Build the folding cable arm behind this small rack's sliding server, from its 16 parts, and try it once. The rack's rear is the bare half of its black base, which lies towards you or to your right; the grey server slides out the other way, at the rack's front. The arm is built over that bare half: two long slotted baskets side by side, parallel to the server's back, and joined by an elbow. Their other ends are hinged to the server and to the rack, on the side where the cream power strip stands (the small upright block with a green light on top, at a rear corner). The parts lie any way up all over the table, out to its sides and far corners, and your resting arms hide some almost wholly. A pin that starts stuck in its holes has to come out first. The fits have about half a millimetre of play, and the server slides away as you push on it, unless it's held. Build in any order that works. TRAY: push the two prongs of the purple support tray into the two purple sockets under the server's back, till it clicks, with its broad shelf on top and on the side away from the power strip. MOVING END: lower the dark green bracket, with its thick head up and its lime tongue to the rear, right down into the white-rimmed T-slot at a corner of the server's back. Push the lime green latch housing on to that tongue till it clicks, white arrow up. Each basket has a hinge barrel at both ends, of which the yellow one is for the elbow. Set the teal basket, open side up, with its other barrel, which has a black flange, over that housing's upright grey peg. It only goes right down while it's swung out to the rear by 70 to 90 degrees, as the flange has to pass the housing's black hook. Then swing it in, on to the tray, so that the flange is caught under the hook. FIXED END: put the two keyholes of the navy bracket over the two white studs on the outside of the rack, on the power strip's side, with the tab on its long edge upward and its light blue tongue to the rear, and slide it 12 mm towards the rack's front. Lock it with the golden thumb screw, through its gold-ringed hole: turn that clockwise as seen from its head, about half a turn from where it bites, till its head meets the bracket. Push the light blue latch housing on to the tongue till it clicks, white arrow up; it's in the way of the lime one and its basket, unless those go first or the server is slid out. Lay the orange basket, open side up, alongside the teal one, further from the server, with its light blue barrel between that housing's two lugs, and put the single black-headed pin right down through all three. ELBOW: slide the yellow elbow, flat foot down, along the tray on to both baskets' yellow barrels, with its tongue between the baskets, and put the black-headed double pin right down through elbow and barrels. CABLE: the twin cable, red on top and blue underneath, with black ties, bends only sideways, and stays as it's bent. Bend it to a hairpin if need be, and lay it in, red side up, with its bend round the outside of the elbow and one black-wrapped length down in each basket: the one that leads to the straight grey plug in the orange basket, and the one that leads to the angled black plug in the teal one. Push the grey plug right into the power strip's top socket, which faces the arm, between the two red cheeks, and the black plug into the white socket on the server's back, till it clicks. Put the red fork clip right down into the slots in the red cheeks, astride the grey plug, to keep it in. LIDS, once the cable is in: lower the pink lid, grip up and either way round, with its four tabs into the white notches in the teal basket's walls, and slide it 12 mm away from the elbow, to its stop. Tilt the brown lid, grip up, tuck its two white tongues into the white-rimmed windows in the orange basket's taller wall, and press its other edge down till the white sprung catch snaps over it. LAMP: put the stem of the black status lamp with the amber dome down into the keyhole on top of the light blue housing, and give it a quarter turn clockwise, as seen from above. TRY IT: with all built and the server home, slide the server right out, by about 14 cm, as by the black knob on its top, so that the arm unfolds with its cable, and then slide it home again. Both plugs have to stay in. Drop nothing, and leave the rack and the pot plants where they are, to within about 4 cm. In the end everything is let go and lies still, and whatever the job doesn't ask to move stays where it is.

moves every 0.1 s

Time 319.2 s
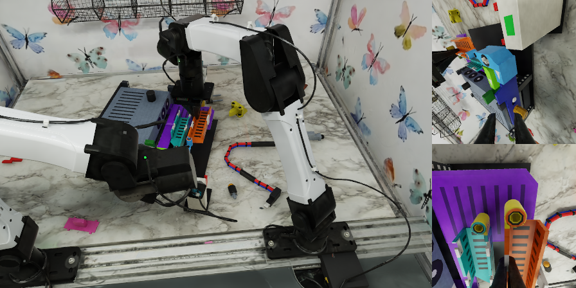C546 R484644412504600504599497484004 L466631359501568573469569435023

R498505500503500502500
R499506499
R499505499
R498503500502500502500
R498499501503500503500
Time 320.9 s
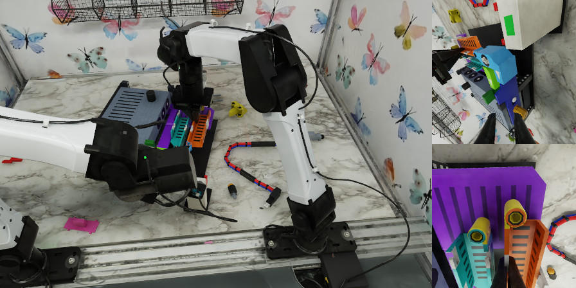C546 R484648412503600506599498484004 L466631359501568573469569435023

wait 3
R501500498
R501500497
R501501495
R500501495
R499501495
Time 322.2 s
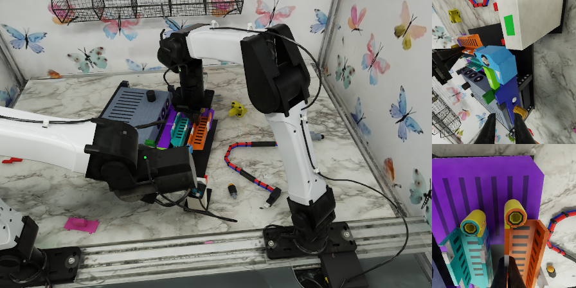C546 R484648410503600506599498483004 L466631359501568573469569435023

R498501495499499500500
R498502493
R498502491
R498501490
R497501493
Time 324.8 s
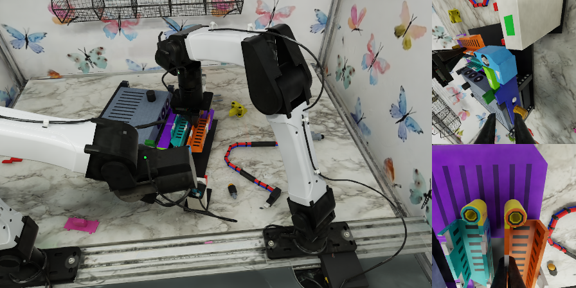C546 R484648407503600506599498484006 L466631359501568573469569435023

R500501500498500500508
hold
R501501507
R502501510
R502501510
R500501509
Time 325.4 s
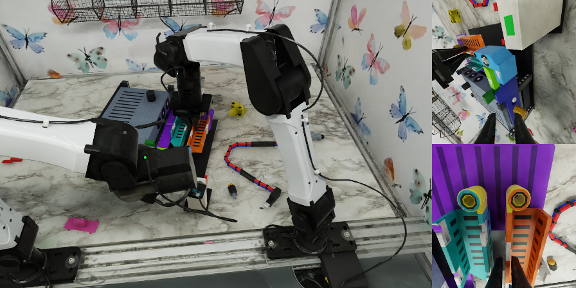C546 R483648405502600503599498485012 L466631359501568573469569435023

R500501508
R499500506
R499500504
R499499503
R500500502
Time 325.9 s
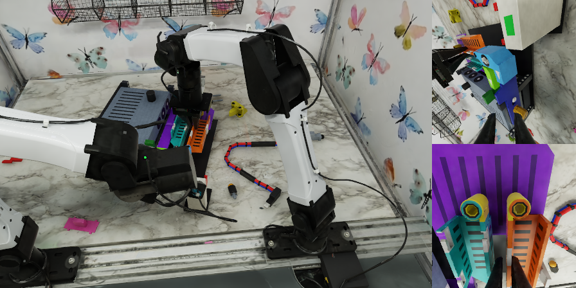C546 R483648406502600503599499484012 L466631359501568573469569435023

hold
hold
hold
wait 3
R501489499
R501477499
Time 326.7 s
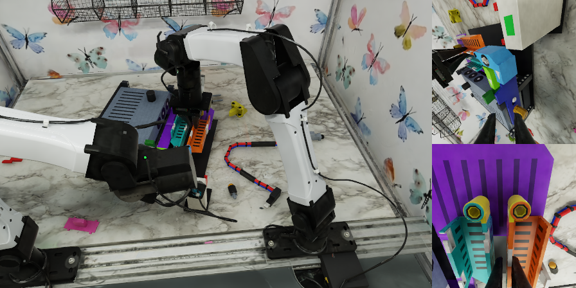C546 R483647407502600504599499484012 L466631359501568573469569435023

R502467500
R503462498500500500500
R521477495498496497500
R537492492496492494500
R550501491495490493500
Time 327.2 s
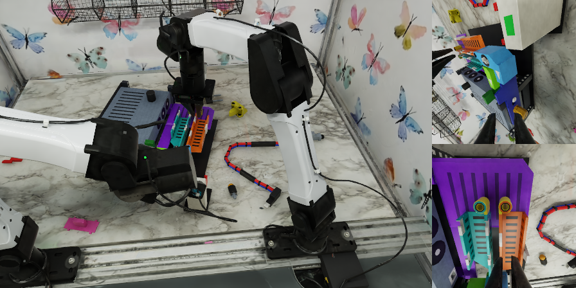C546 R487640408503600504599497488012 L466631359501568573469569435023

R539496492497491495500
R535493491498489498505
R535494491499487499505
R542498487497486498500
R531496492499489499500
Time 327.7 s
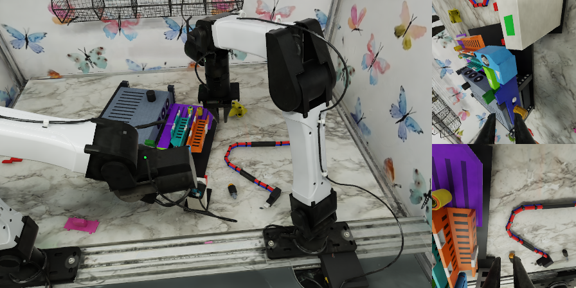C546 R504642406509600498600491499016 L466631359501568573469569435023

R530497491499489499500
R531500488498487500500
R538502482497486499500
R529499488498489500500
R527499487499488500507
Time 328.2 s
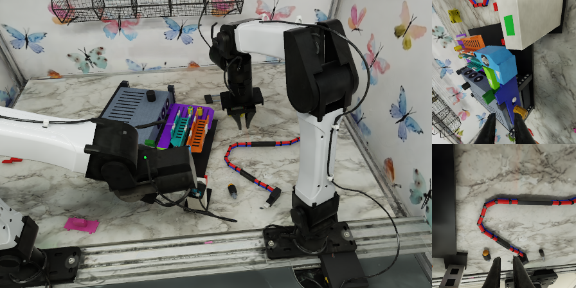C546 R518644402512599494599489511018 L466631359501568573469569435023

R528502484498487501507
R535505476496486500500
R527502483497489501500
R525502483497489501500
R525505479497487501500
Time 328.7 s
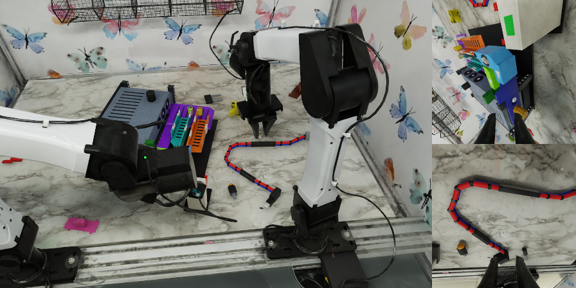C546 R529647395514599490596489525023 L466631359501568573469569435023

R530508471495486501500
R523504478497489501500
R521504479497489502507
R521507476496488503507
R524510469494487503500
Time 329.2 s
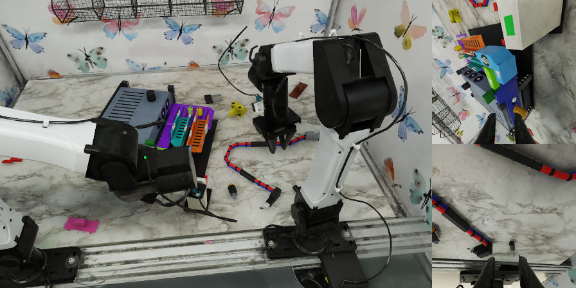C546 R540651385515598485592491537029 L466631359501568573469569435023

R520507475496489502500
R514505479497489503500
R510505481497490503500
R510505480497492503500
R509505481497493502500
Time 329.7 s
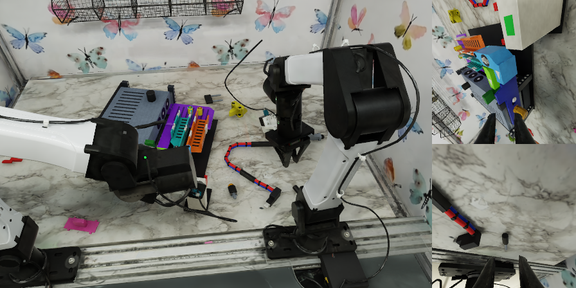C546 R547654378516597482588495547029 L466631359501569573469569435023

R507503484498494502500
R504502486498495502500
R504502488498496502500
R503502488498497502500
R504502487498497502500
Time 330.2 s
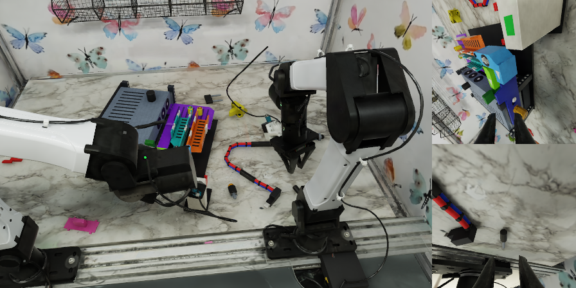C546 R549656374516597480586497552029 L466631359501569573469569435023

R504502487499497502500
R502501489499498502500
R500500491
R499499494
R499499493
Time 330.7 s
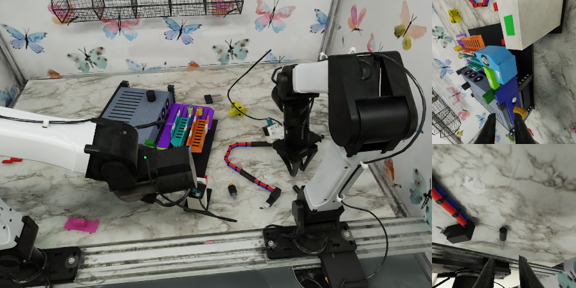C546 R550656373516597480584497553029 L466631359501569573469569435023

R499499493
R498499493
R498499494
R498499495
R499499496
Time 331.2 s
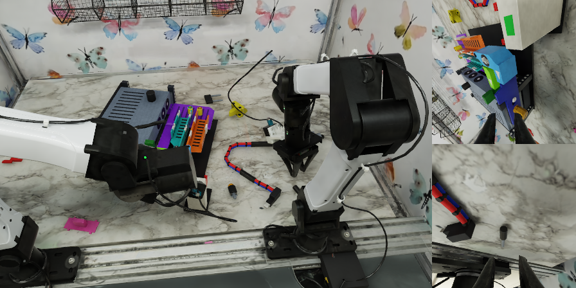C546 R550656372515597481584497554029 L466631359501569573469569435023

R499499496
R499500497
R499500498
hold
hold
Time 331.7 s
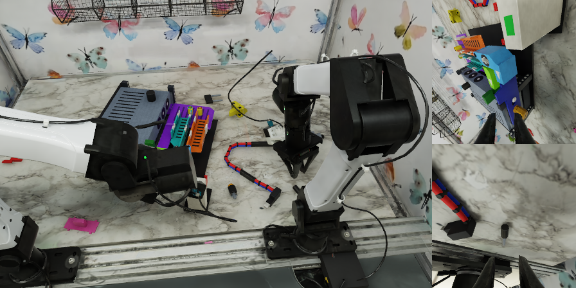C546 R550656371515597480584498554029 L466631359501569573469569435023

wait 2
R501510498500501500500
R502520495500502500500
R502519496
R502520501502502500500
R501519506504502500500
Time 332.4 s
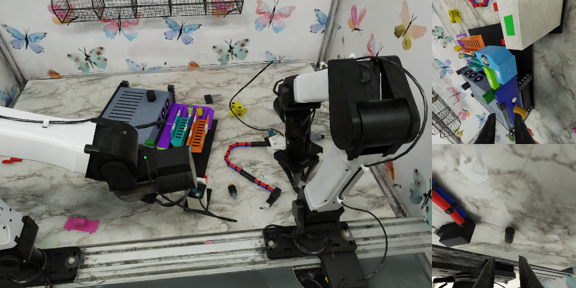C546 R551661368515596477585499553029 L466631359501569573469569435023

R501518505503502500500
R501517504
R501515506503501500500
R501514505
R501511505
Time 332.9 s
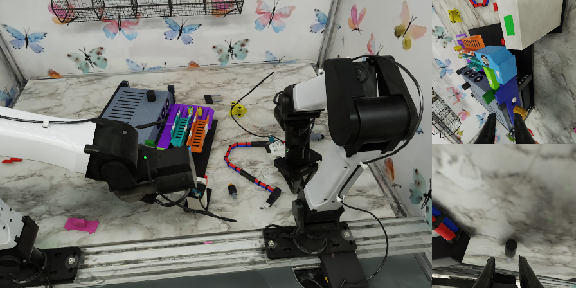C546 R551666367515596478585499552029 L466631359501569573469569435022

R501511505
R502511504
R502512503
R502510503
R501507505
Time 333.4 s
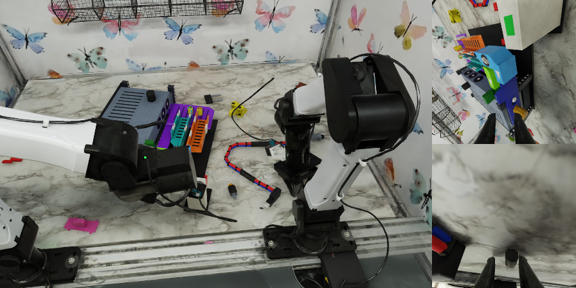C546 R552669366514597478586499551029 L466631359501569573469569435022

R501505505
R501504505
R501503504
R501503503
R501502503
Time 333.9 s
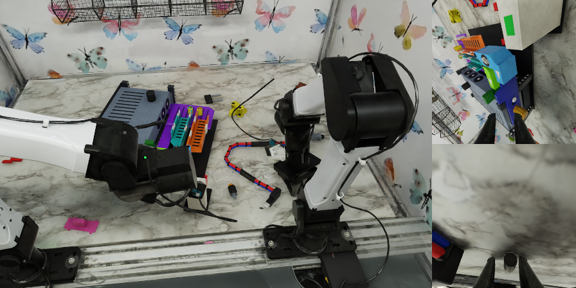C546 R552670367514597479586498551029 L466631359501569573469569435022

R501502502
hold
hold
hold
hold
hold
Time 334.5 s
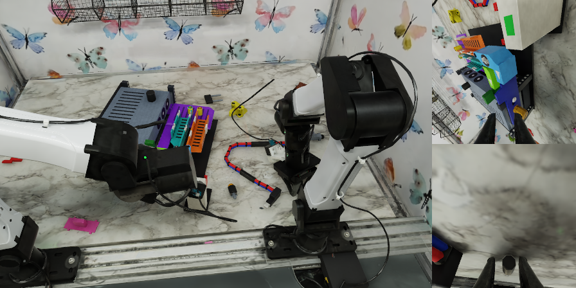C546 R552670368514597480586498551029 L466631359501569573469569435022

R500500499499500500471
R500500499499501500471
R500499500499501500489
R500499500500500500489
R500499500500500500489
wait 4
R499486501
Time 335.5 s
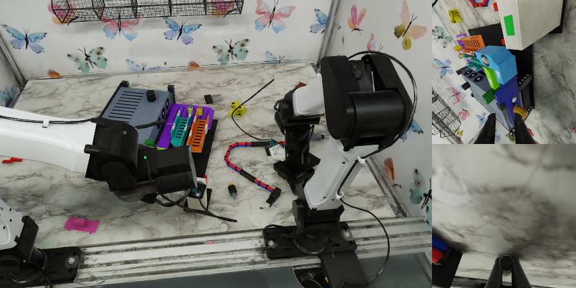C546 R552670367514597479586498551012 L466631359501569573469569435022

R497472502501500501490
R486470512507500507490
R476475521513499512490
R467483522515498517490
R462486524516496519490
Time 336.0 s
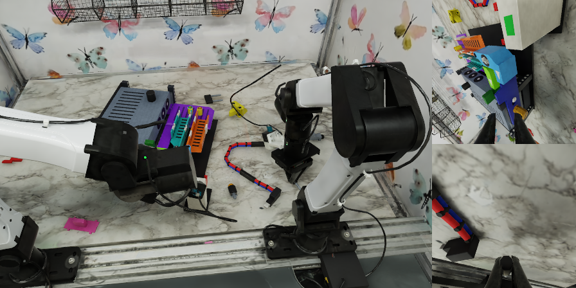C546 R547662372506599489585501552012 L466631359501569573469569435022

R458483529519496521490
R456480533520495522490
R455475533521494523490
R454472533521494523490
R453467531522493523490
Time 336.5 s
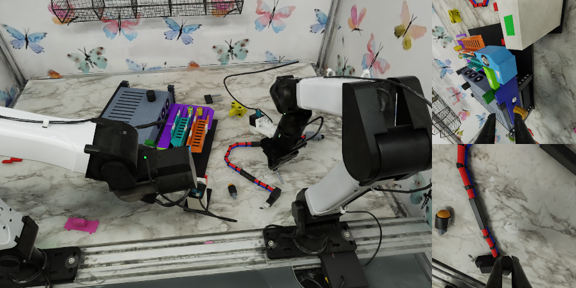C546 R534657379484598507581509558012 L466631359501569573469569435022

R453464529522492524490
R454460527521491524490
R454457525521490524490
R453454522521489524490
R454451519521488525490
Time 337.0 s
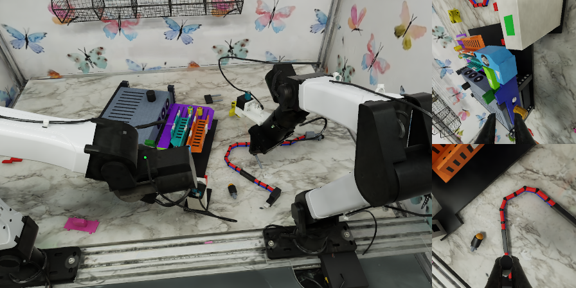C546 R521647384460589522571515569012 L466631359501569573469569435022

R455447515521487525490
R456444512521487525490
R457442508522486524490
R458441504522485524490
R459444502521484524490
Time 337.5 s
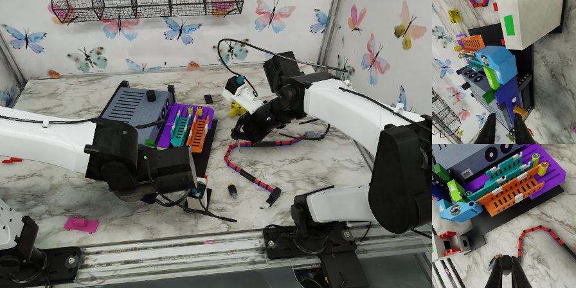C546 R509633385438572530557516581012 L466631359501569573469569435022

R458447502521483524490
R455456504521483524490
R453465505521482524490
R453478506519483523490
R456485508517485521490
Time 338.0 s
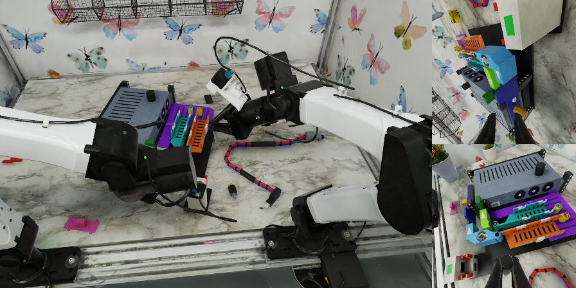C546 R495627385419553526538513592012 L466631359501569573469569435022

R461485509517487519490
R471480508515490516490
R475477504515491516490
R478479500514492514490
R479485496512492513490
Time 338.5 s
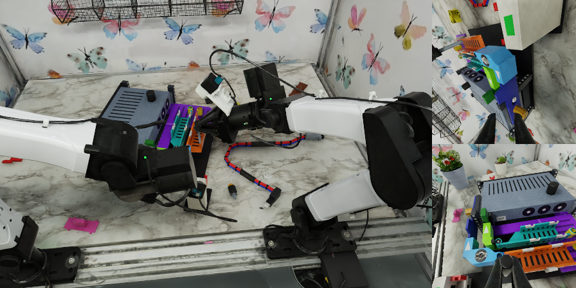C546 R487629386412541522528508596012 L466631359501569573469569435022

R482486496510493512490
R484485497510493511490
R485484497509493511490
R485485496509493511490
R485486495509493510490
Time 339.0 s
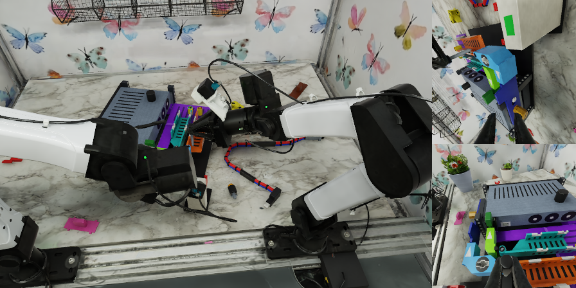C546 R483631385408536519522505597012 L466631359501569573469569435022

R488485495508495509490
R490483497507496508490
R493484497506496507490
R493484497506496507490
R493484497506496507490
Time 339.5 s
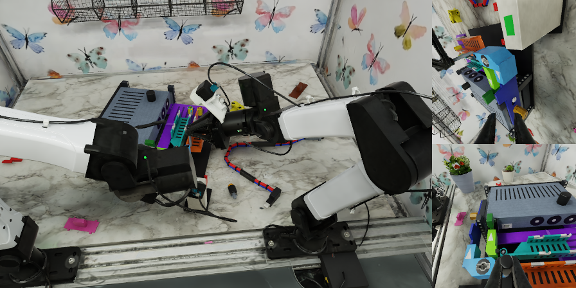C546 R482631385408534519521504598012 L466631359501569573469569435022

R493484497506496507490
R493484497506496506490
R493484497506496506490
R493484497506496506490
R493484497506496506490
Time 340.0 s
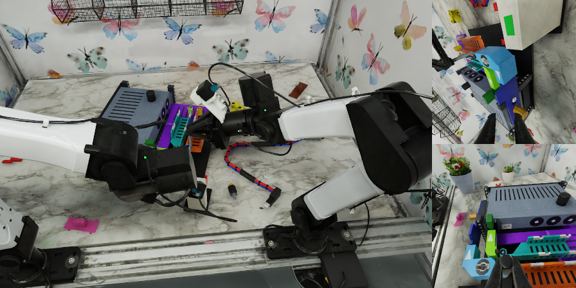C546 R482630385407533519521503598012 L466631359501569573469569435022

R493485497505496506490
R495488498504497505490
R500494503502501502490
R502499504
R502502504
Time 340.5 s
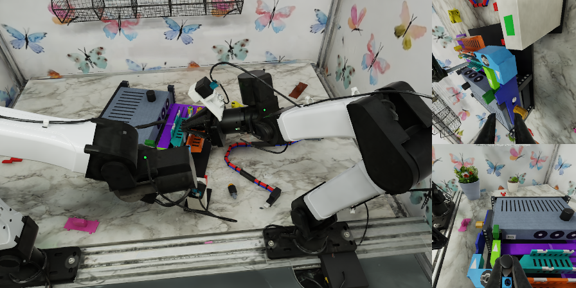C546 R479626383405526515516500599012 L466631359501569573469569435022

R502503503
R502503503
R502503503
R502503502
R501502501
R501502501
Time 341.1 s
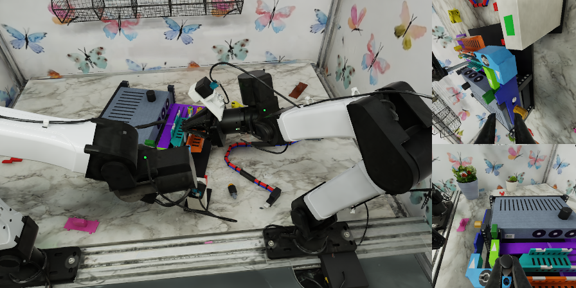C546 R480626384405527517517500599012 L466631359501569573469569435022

hold
hold
hold
hold
hold
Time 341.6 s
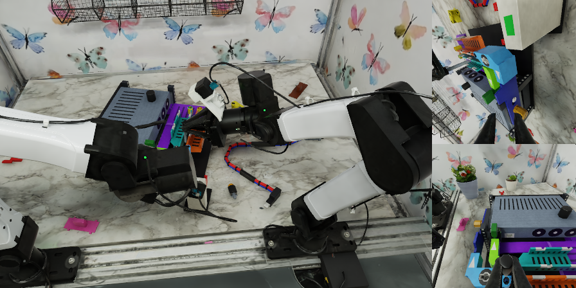C546 R480627384405527517518500598012 L466631359501569573469569435022

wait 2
R501503500500500499490
R501506500
R502508500500500497490
R502507501
R501505501
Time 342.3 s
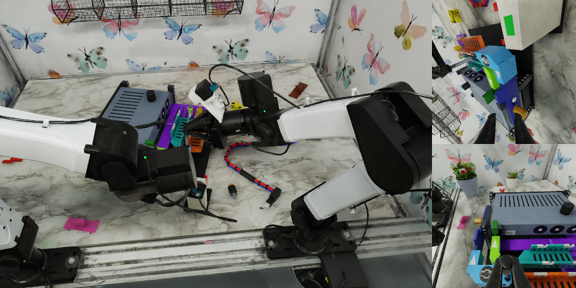C546 R480628383406529516518501598012 L466631359501569573469569435022

R501503502
R500502502
R500502502
R500501502
R500501502
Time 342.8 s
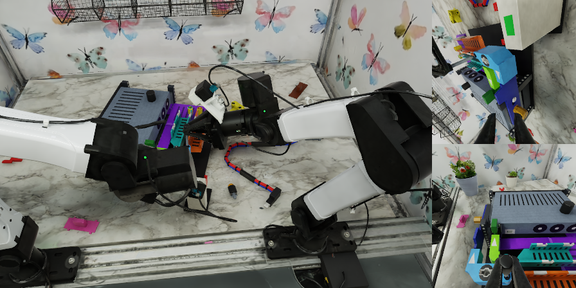C546 R480629383406530517518501598012 L466631359501569573469569435022

hold
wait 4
R499498501
hold
R499501501
R499504500
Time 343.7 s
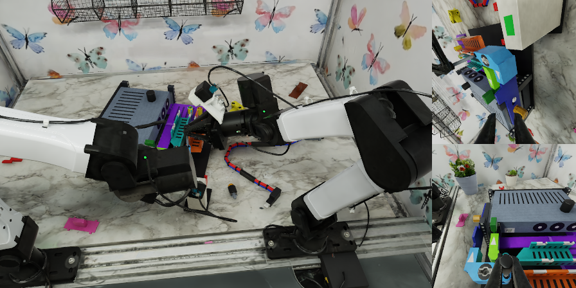C546 R480630384406531516518501598012 L466631359501569573469569435022

R500506500500500499490
R500507500
R500505499
R500504499
R500503499
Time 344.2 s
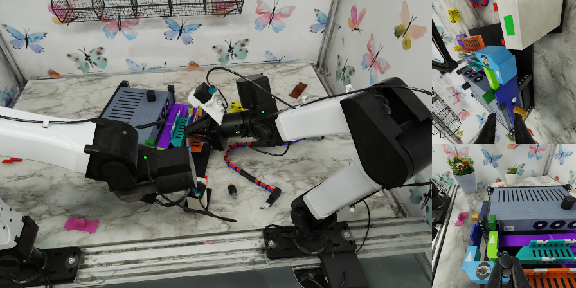C546 R480631384407532517518501598012 L466631359501569573469569435022

R500502498
R500502498
R500502498
R500502498
R501502499
R501502499
hold
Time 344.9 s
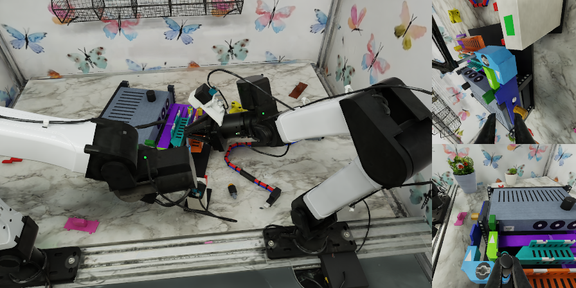C546 R480631384406531517518500598012 L466631359501569573469569435022

hold
hold
hold
R500506499
R500511499
R500516499
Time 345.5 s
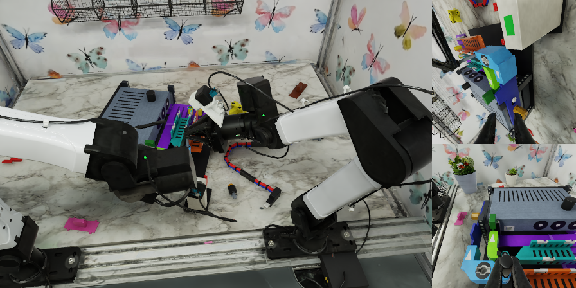C546 R480633384406531517518500598012 L466631359501569573469569435022

R500519500
R500512501
R500510501
R500509501
R500511500
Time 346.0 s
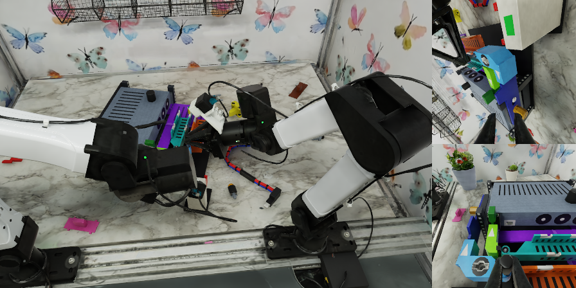C546 R480637384406531517517500598012 L466631359501569573469569435022

R501512500
R501512500498501498490
R501510500
R501508500
R501507500
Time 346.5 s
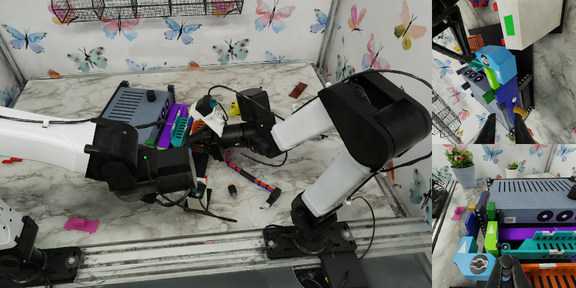C546 R480639384406531517517500598012 L466631359501569573469569435022

R501507500
R501507500
R501506500
R501505500
R501504499
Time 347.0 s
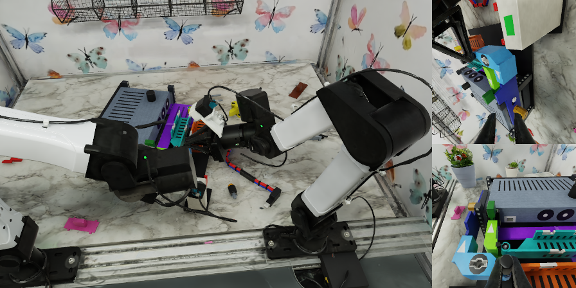C546 R480640384406531517518500598012 L466631359501569573469569435022

R501504499
R501504499
R501504499
R501503499
R501503499
R501503499
R501503499
R501503499
R501503499
R501503499
R501502499499500500490
R500500499500500500490
R500501499500500500514
R500501499500500500509
R500500500501500500507
R498495500
R498495500
